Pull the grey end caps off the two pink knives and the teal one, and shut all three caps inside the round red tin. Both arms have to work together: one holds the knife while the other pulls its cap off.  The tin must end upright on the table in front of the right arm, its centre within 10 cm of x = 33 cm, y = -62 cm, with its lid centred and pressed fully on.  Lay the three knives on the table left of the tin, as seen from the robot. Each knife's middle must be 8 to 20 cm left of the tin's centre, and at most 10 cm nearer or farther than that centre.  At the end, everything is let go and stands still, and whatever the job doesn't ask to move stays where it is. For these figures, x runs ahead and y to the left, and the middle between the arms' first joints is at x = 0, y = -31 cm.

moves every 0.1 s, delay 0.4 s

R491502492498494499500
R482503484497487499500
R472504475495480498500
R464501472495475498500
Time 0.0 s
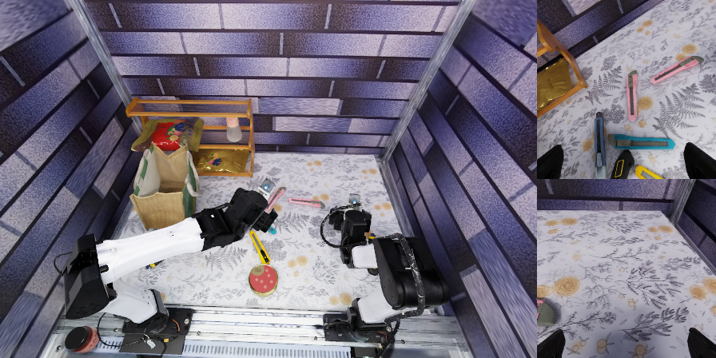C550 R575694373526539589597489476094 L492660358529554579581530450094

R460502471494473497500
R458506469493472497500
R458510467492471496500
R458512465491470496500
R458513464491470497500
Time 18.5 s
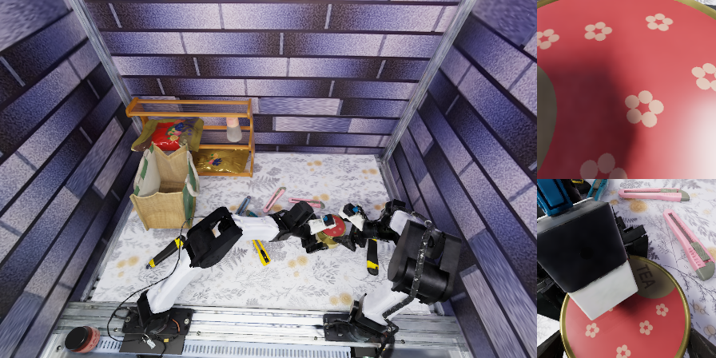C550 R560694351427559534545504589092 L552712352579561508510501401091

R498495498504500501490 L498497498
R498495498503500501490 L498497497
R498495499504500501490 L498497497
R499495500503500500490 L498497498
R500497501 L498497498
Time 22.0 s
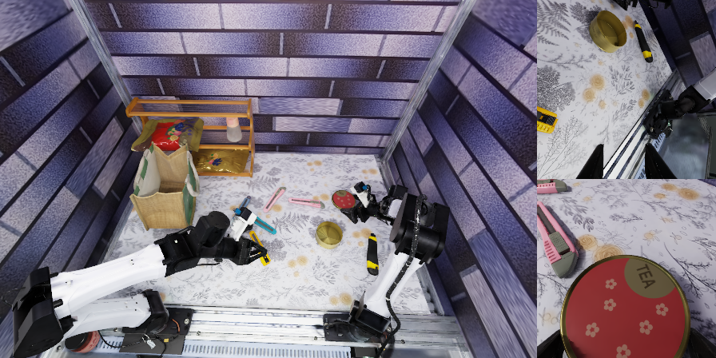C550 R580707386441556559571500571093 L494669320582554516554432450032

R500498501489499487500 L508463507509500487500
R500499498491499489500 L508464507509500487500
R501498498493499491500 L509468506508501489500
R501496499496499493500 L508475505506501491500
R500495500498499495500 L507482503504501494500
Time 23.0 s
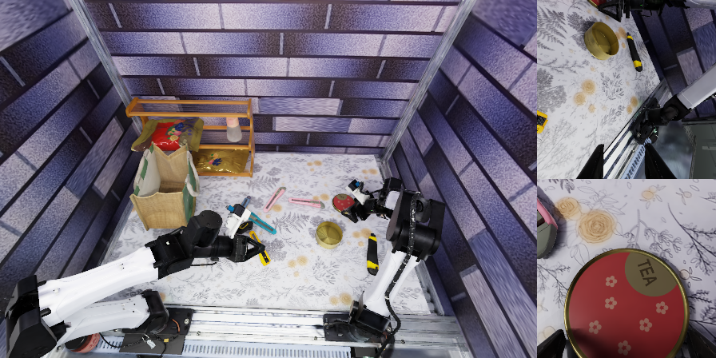C550 R582711386453575547573503568093 L494663320586548519551427454032

R500494501 L500502499
R499495502 L500502499
R499495503 L499502499
R499495504 L499502499
R499496504
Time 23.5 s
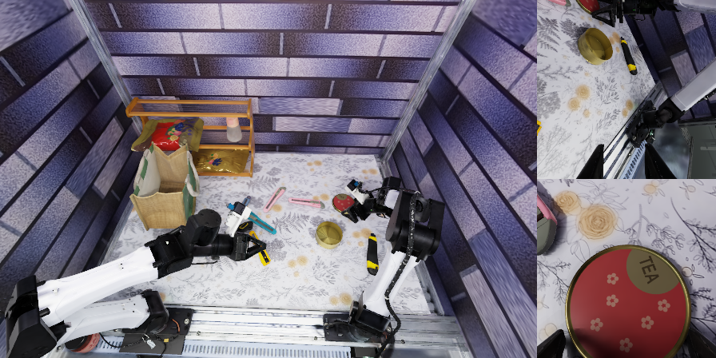C550 R582711385455578545573502568093 L495661321587545519549427452032

R499497503 L500502499
R499498503 L499502499
R499498502 L499502499
R499498502
R499499502
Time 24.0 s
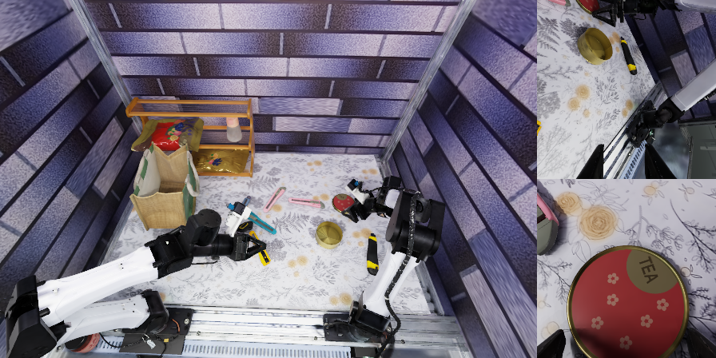C550 R582710385456578545573502569093 L495661321587545519549427452032

R499499501 L500502499
L500502500
L500502500
L499502500
L500502500
L500502500
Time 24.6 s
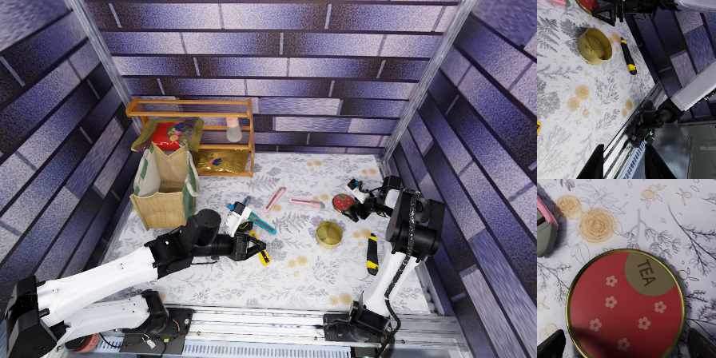C550 R582710386455577546573501569093 L495661321587545519548427452032

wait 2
R505497495
R510494490
R511474487
R512456485
R489452482496500498494
R465457479494499497494
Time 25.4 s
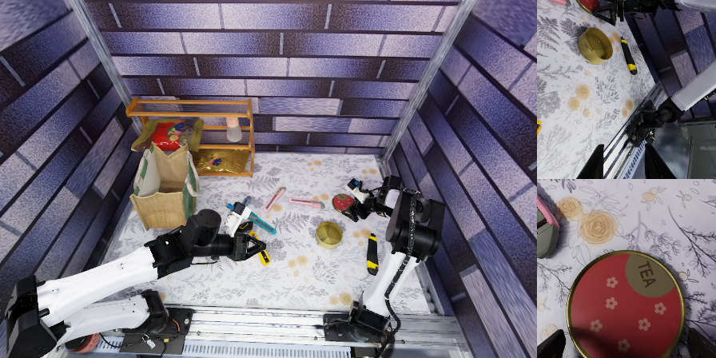C550 R582709386455576546572500570093 L495661321587545519549427452032

R438481473489498495489
R422504469485498494492
R421521467482501492488
R427525470482504490492
R433520475485506488488
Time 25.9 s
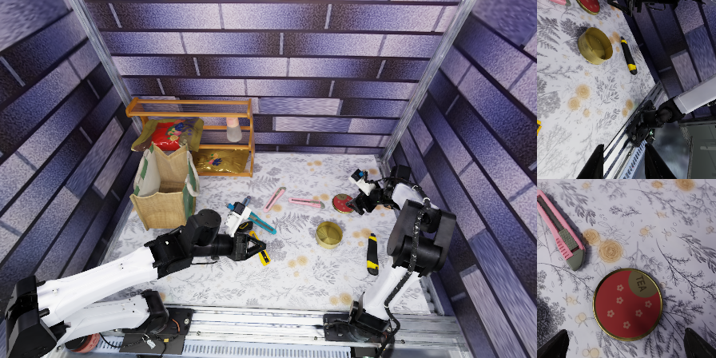C550 R578690384456575549569493572086 L495661321587545519549427452032

R435516478487507487492
R436515479488508487488
R436513481489508486492
R435512486490508486488
R435517486489508485492
